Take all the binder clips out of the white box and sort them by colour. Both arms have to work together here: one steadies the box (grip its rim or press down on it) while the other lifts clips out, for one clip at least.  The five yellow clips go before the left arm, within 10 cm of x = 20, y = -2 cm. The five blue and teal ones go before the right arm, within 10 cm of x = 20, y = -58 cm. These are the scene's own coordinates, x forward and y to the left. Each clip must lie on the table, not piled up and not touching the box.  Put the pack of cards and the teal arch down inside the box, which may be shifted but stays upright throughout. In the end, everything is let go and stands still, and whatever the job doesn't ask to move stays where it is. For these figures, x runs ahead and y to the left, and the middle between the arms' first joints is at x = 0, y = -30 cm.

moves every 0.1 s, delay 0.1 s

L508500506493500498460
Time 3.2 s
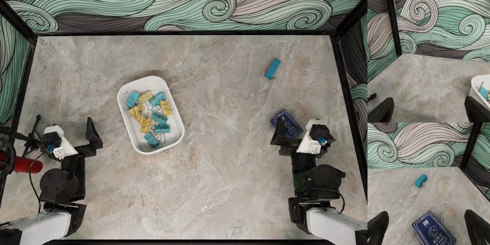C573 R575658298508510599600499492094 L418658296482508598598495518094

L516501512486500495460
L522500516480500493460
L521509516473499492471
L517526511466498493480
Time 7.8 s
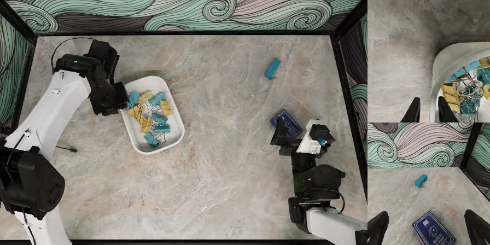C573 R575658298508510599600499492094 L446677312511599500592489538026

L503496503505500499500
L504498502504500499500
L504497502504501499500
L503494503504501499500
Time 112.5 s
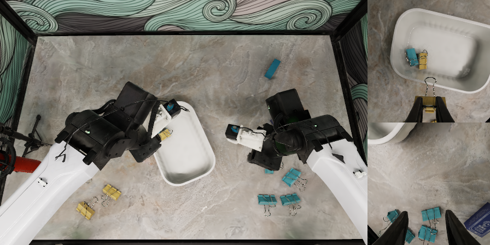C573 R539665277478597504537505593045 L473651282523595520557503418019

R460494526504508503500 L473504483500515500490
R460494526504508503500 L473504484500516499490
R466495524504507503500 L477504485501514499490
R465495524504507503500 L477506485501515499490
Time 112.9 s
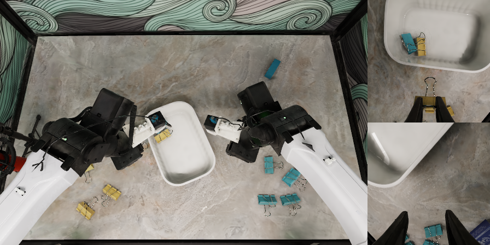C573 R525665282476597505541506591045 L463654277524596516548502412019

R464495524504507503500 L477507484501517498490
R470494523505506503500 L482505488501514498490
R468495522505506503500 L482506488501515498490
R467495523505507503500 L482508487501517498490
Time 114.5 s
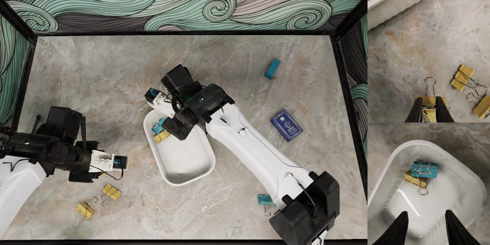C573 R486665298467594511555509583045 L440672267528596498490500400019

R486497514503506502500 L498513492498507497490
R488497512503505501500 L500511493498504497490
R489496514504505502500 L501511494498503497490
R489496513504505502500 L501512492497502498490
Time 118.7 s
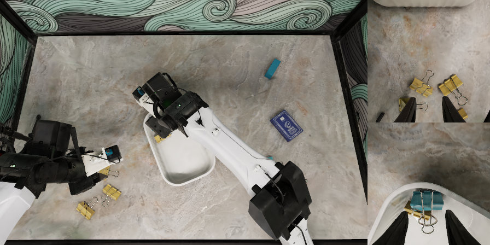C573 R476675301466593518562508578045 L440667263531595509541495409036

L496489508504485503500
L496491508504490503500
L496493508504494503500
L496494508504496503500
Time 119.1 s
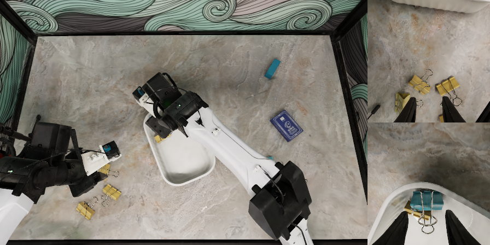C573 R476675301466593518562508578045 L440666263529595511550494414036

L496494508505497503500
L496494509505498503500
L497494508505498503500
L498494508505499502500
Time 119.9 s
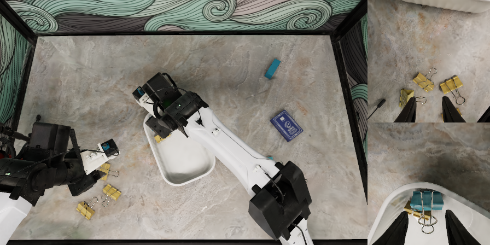C573 R476675301466593518562508578045 L438664264526595515552499415036

hold
hold
R501500500500500500460
R501500500500500500460
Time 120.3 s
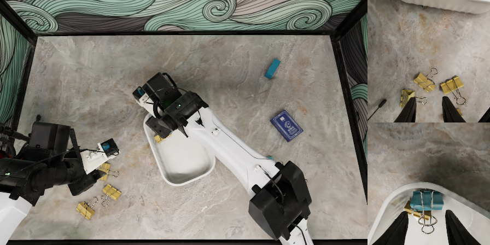C573 R476675301466593517562508578026 L438664265526595515552499415036

R500500500500500500475
R500499500500500500481
R500499500500500500481
R500499500500500500481
R508495503
R516491507
R517477507
R519463506
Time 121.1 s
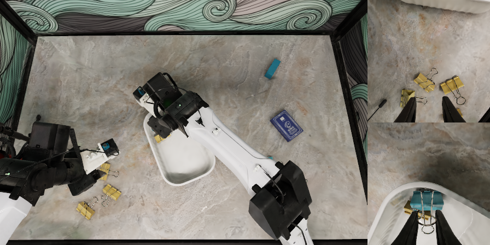C573 R477675302466593517562509578020 L438664265526595515552499414036

R515443504
R506426502502498501490
R501425499504497503490
R504439494504498503490
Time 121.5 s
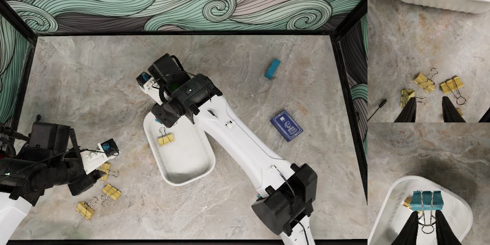C573 R479654307463590522564507577020 L438664265526595515552499414036

R508462489501498501490
R508468489501498501490
R504470494503498503490
R501475496503498503490
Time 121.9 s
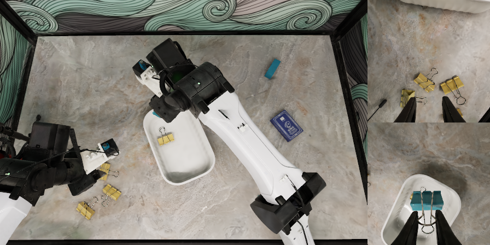C573 R480646305463590523563507577020 L438664265526595515552499414036

R501482496503498502490
R500482497503498503490
R500482498503498503490
R500483498503498503490
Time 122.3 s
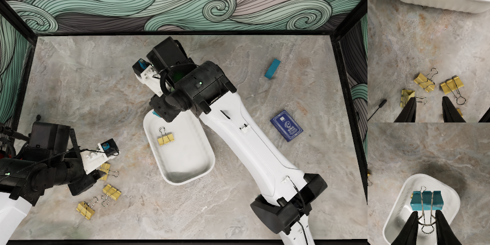C573 R480646305463590522563507577020 L439664265526595515552499414036

R499483498503498503490
R499483498503498503490
R499483498503498503490
R500486498502499503490
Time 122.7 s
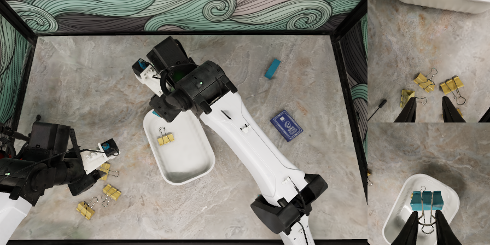C573 R480644305462590523562506578020 L439664265526595515552499414036

R500491498
R500498499
R499504500
R499508501
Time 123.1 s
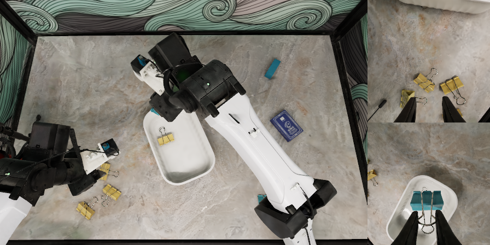C573 R480640304459588525561506579020 L439664264526595515552499414036

R499508501
R499508501
R499508502
R500508502
R499507501
R499507501
R499507501
R500507502
R499507501
R499505501
R500503501
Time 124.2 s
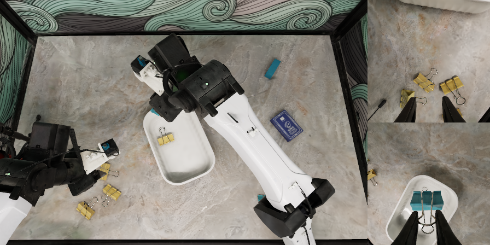C573 R480641304460589524561507579020 L439664264526595515552499414036

R500500501
hold
hold
R512493493501499501490 L507501505500495500509
R524487485502497502490 L513501510499491500509
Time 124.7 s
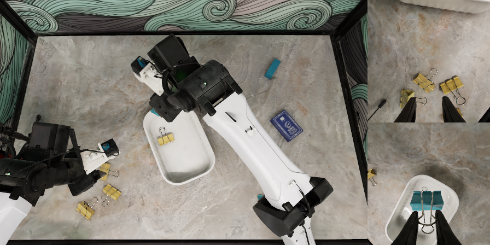C573 R480643304461589523561507579020 L439664264526595515552499415040

R524483484503497503490 L512501511500492500505
R527464486508496507490 L511502515500489501500
R526458487512496510490 L510501519501488502500
R533466479510495509490 L513500521501487502500
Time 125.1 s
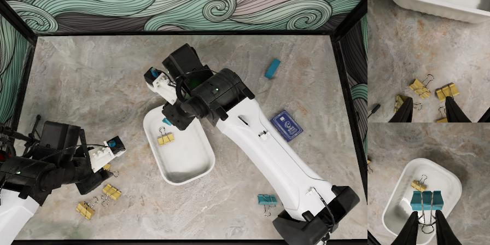C573 R490644298461590520560509579020 L444665265527595514558496418044

R524472485508495507490 L509498520502489502500
R523476487508495507490 L508497521502488502500
R524481485508494507490 L509497521502487503500
R534487476506494506490 L512498522502486503500
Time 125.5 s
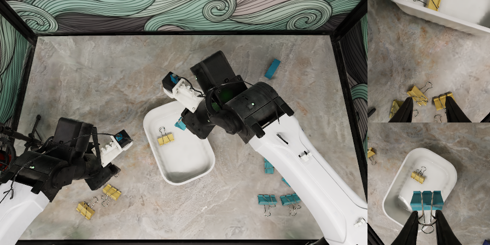C573 R499642292457588521558509581020 L448666268525596515565495424044

R527481482507495506490 L508498519503488503500
R526477483508495507490 L507497520503488502500
R526480481508494507490 L508497521503487502500
R533488475506494506490 L511497522503487502500
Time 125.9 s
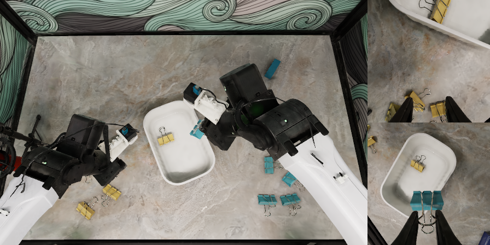C573 R509641286454586522556509582020 L451666271523596517571496430044

R527487480506495505490 L509498520503489502500
R525488480507494505490 L508498519503488503500
R526492479507493505490 L508498520503487503500
R533497474506492505490 L510497521503486503500
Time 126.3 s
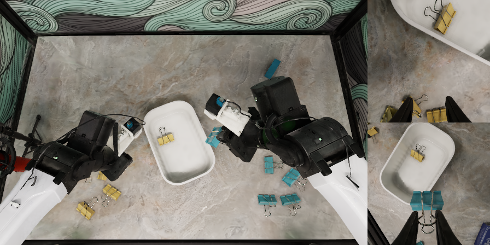C573 R520641280451584523554509584020 L455667274520596518577496437044

R526494480506494504490 L507497519503488502500
R524495480506493505490 L507497520503488502500
R525500477505492505490 L508498520503487502500
R528505473504492505490 L511499521503486503500
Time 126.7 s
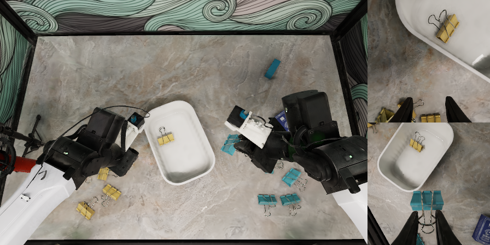C573 R530642276448582524552508585020 L458667276518596520583495444044

R532504473505492505490 L512499521503485503500
R530504471506490506490 L512499521503484503500
R524503473505490505490 L509498520503485502500
R524505472504489505490 L509499520503483502500
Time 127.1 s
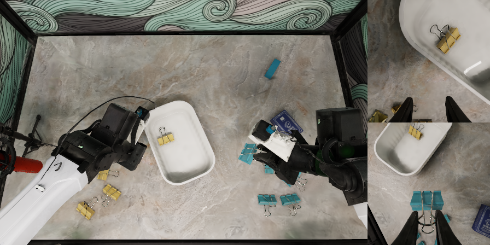C573 R543646271445579526551507586020 L462667279515597521589496454044

R524506470504488506490 L509499521503482503500
R517504473503490506490 L508499519503485503500
R516506471504490506490 L508499518502484503500
R516506471505488506490 L507500517502483503500
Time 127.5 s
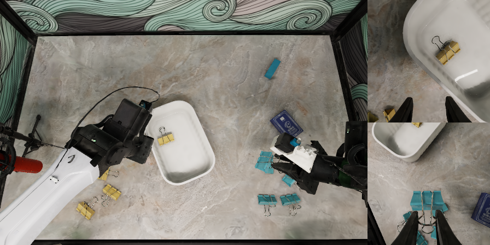C573 R552649266441577525546506589020 L466667283513597523594496466044

R517513470505489507490 L509500518501481504500
R515518471504488507490 L510501518501480504500
R503523475504487508490 L508502517501479505500
R497525480504487509490 L507502516501478505500
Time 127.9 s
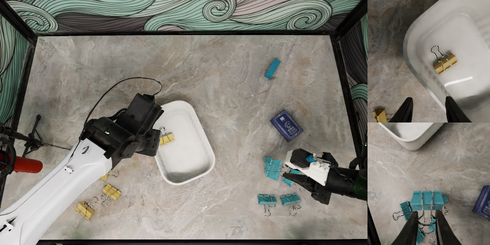C573 R560656261437574524540504591020 L471667287509597523598496481044

R491523485505489509490 L505502515501478505500
R489521492506490509490 L505502515501478505500
R487519496507492508490 L504502514501478505500
R486517499506493508490 L504502513501478505500
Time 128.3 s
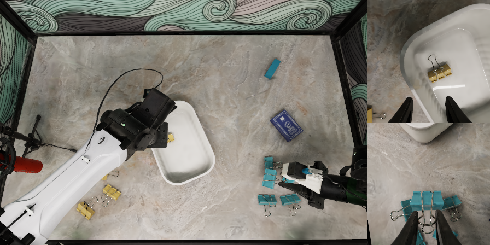C573 R559666257431569520531504595020 L475667290504597524600496499044

R485516499506494507490 L503503512501478505500
R486513500505495507490 L502503511501479506500
R487507499504496506490 L499503509501484506500
R488505499502498505490 L498504508501485506500
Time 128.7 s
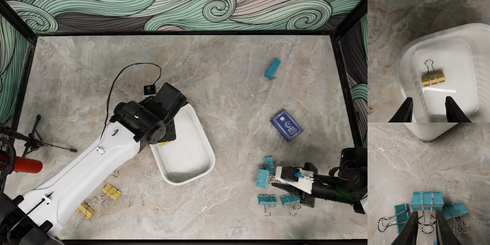C573 R557672258428566520527501596020 L478668293500597523599496517044

R489504498501498504490 L497503507501486506500
R488505496499499504490 L498503508501487506500
R490503495498500505490 L498503507501490506500
R490503495498501505490 L497504507501491506500
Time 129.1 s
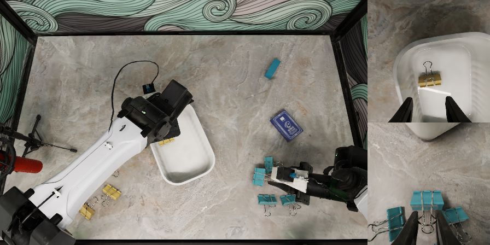C573 R555675259428566520525497597020 L479668294497597522596496527044

R490503495497501505490 L497504507501492506500
R489504494497500505490 L498504508501492506500
R489503494496500505490 L498504507501493506500
R491500494496501505490 L497504506502494506500
